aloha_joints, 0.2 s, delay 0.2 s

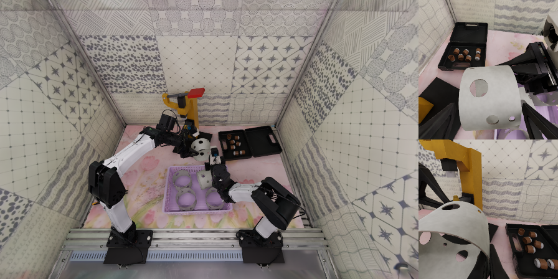R joints 45 91 33 58 34 -1, 363 -79 200, 98 18 -3, 18 -98 3, 3. L joints -26 105 95 -42 41 40, 374 8 236, 13 -81 -58, -99 -17 2, 91. Camera -118 -60 895, 63 -1 -78, 0 -100 1
[-0.450, 1.834, 1.663, -0.730, 0.715, 0.691, 0.99, 0.788, 1.591, 0.571, 1.006, 0.591, -0.025, 0.03]

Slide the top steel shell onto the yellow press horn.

[-0.362, 1.780, 1.705, -0.961, 0.753, 0.796, 0.54, 0.791, 1.587, 0.567, 1.043, 0.591, -0.025, 0.00]
